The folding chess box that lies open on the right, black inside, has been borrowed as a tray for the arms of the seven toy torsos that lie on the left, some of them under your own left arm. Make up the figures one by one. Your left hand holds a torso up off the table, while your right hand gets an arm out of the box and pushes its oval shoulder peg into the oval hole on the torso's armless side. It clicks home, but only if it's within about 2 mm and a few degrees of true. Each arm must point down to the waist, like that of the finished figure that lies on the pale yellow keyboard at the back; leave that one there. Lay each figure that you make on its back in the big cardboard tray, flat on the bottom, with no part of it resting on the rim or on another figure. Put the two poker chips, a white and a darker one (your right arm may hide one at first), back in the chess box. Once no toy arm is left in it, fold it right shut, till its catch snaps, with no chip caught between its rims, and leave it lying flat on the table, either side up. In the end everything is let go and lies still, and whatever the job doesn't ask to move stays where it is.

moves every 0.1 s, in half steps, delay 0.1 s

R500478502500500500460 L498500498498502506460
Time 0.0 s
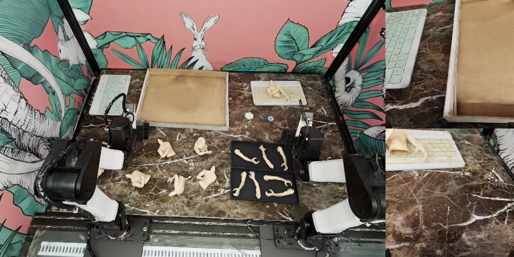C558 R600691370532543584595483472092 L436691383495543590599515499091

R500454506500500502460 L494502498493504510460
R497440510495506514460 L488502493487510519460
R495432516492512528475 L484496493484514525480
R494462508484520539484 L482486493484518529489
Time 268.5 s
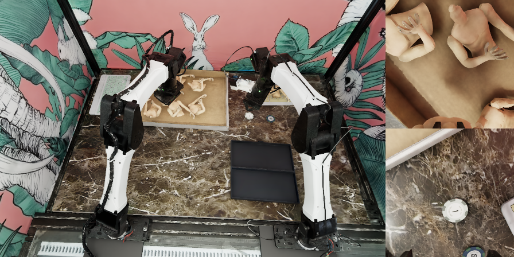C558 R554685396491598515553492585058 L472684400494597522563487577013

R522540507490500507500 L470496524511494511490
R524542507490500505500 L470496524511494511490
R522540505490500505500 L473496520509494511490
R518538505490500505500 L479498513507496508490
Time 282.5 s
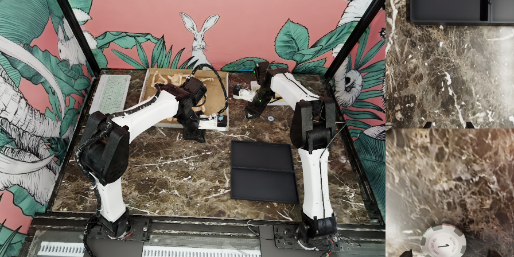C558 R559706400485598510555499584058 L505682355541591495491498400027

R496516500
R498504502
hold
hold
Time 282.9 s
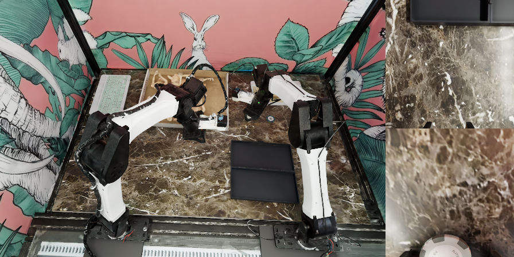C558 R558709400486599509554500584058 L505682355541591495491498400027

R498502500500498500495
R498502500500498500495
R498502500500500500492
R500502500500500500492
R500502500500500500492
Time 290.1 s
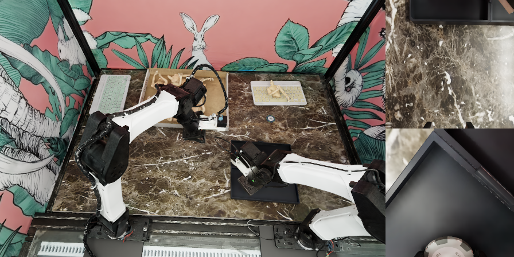C558 R545708321491599513582500557038 L505682355541591495491498400027

R498494502
R498496502
R498496502
hold
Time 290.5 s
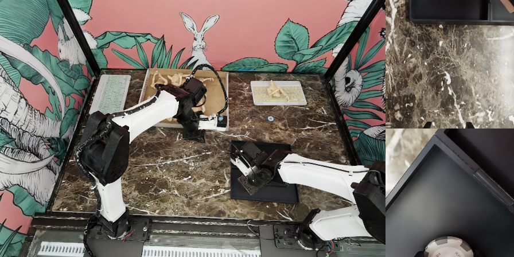C558 R545707321490599514582500557038 L505682355541591495491498400027

hold
hold
hold
hold
R500502500500500500515
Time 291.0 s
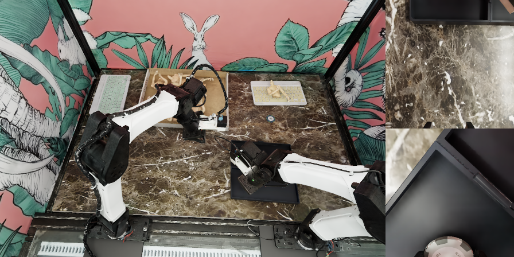C558 R544707322490598514582500557038 L505682355541591495491498400027

R500504500500500500515
R502480496500500500510
R504454492
R514422499498502498500
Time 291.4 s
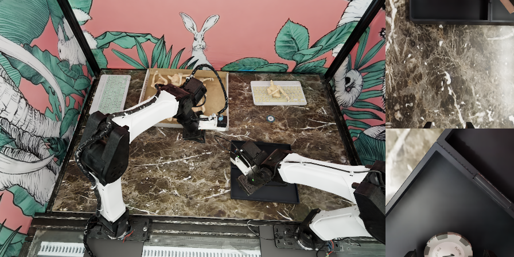C558 R544706322490598514582500557052 L505682355541591495491498400027

R526402506496506496500
R553402519491512491507
R578408529485516487507
R574434539483514487500
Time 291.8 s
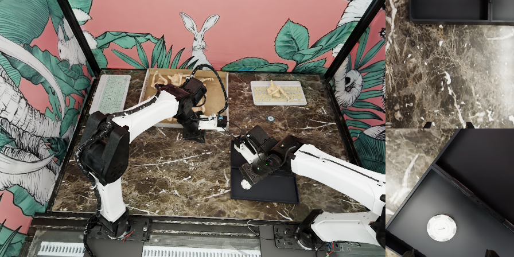C558 R546689327488598518585501552056 L505682355541591495491498400027

R553456543483510489500
R535478546483506491500
R522494531484502493500
R520494539488502497500
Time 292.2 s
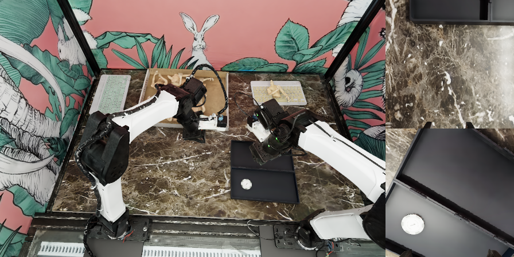C558 R554679338494599516590499543058 L505682355541591495491498400027

R519494549490502499500
R520494571492506501500
R513500553494504502500
R513504553494502502500
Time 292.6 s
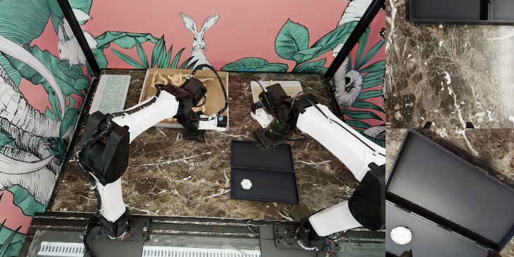C558 R557676348496599515592498538058 L505682355541591495491498400027

R517508555494502502500
R521508575496506504500
R516512557496504504500
R519514555496502504500
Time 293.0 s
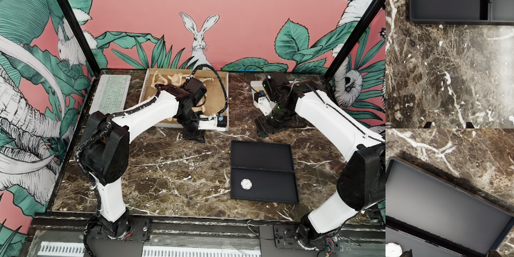C558 R561675359497599515594498534058 L505682355541591495491498400027

R522516562496502504500
R529518578498504504500
R523522556496504504500
R525526552496502504500
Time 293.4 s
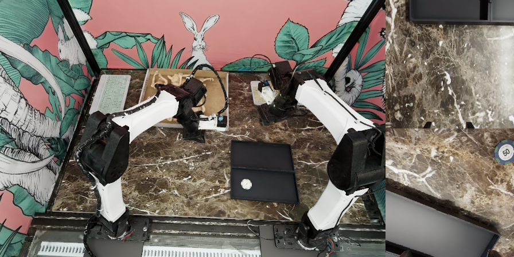C558 R565676370497599516595498530058 L505682355541591495491498400027

R529526556496502504500
R540528571498504504500
R533530552496504504500
R533536546496502504500
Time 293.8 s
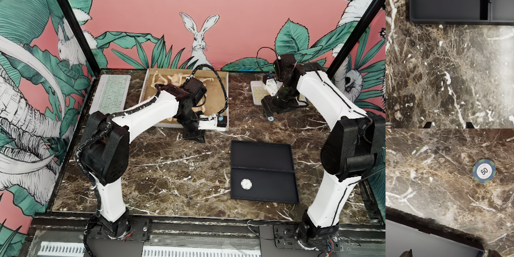C558 R571677380498598517597498526058 L505682355541591495491498400027

R533536546496502504500
R537538550498502504500
R537542544496504504500
R522536527496500504500
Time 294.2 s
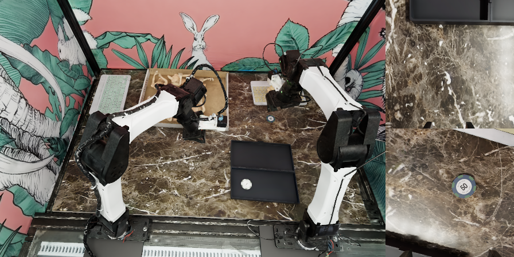C558 R577681387498598518597498522058 L505682355541591495491498400027

R511536521498498506500
R505538514498498506500
R507542516
R507546514
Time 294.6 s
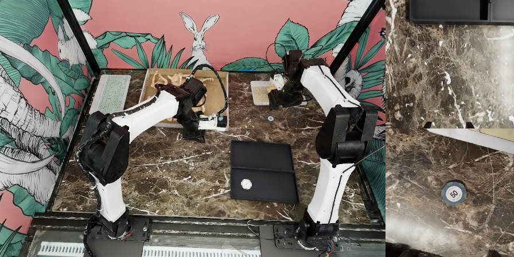C558 R579683390498598518598498521058 L505682355541591495491498400027

R505548510496498504500
R505546508
R506546506496498504500
R506550504494498504500
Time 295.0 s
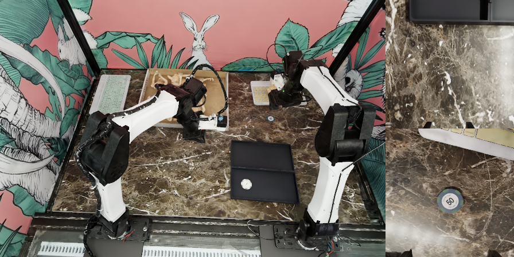C558 R580685392498598519598498521058 L505682355541591495491498400027

R506550500494498504500
R504546498494498504500
R502538496494498504500
R500534496494498506500
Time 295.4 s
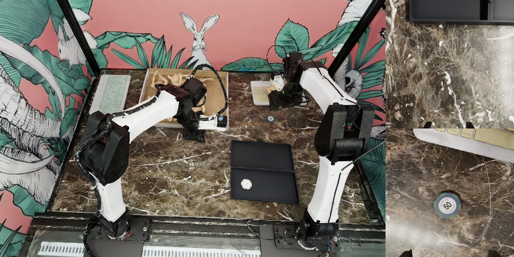C558 R581687393499598519598497521058 L505682355541591495491498400027

R500534496494498504500
R500534496494498504500
R500530496494498504500
R498520496494498504500
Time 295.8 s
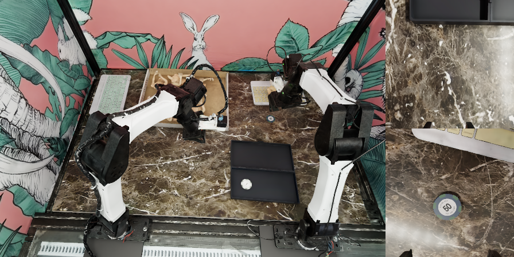C558 R581689393498598518598498521058 L505682355541591495491498400027

R498508498
hold
R500496500
R500496500
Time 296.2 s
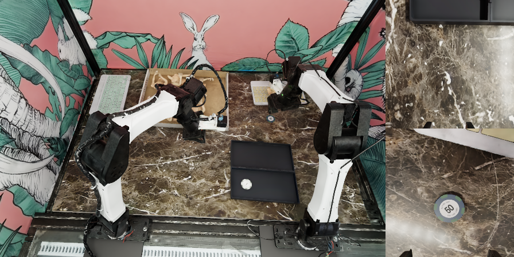C558 R581692392496599516598500522058 L505682355541591495491498400027

hold
R502496500
R500496500
R500496502
R500496502
R500496504
R500496502
R500496502
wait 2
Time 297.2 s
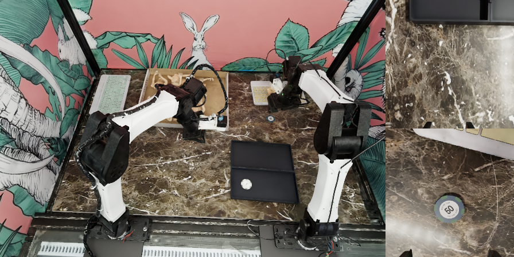C558 R581691393496599517598500522058 L505682355541591495491498400027

R500520504
R499542510
R499562510
R499574508
R498570504
R498556508
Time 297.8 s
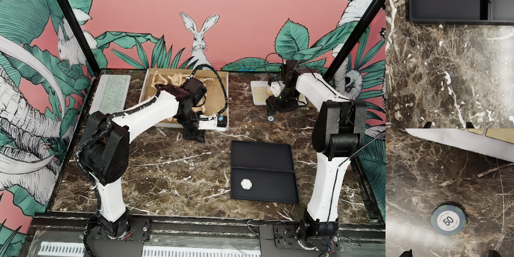C558 R581698394496599516598500522058 L505682355541591495491498400027

R498544508
R498536506
R496536502
R496536500
